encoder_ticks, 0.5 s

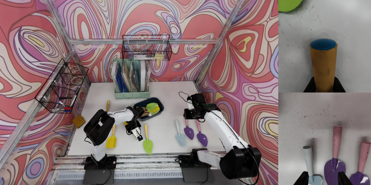R joints 4 68 57 -57 2 3, 261 -295 151, 35 -1 -93, 0 -100 1, 40. L joints -43 105 62 -50 8 109, 200 91 16, -13 -6 -99, -49 87 2, 22. Camera -127 55 880, 64 -1 -77, -2 -100 0
2091,2827,2691,1395,2071,2082,40,1563,3240,2749,1475,2136,3283,22

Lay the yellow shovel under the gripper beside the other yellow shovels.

2091,2827,2691,1395,2071,2082,40,1598,3185,2817,1356,2135,3234,0
